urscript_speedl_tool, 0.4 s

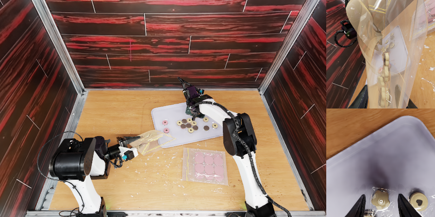R 184 859 662, 17 86 48, 94 0 -33, 45. L -113 792 435, 87 10 48, 25 76 -61, 36. Camera 899, 0 78 63, 100 0 0

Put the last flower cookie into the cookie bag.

speedl(in_tool([0.000, 0.001, 0.001, -0.01, 0.00, 0.00]), a=5) # right
rq_move(156) # right
speedl(in_tool([0.000, 0.000, 0.000, 0.00, 0.00, 0.00]), a=5) # left
rq_move(163) # left
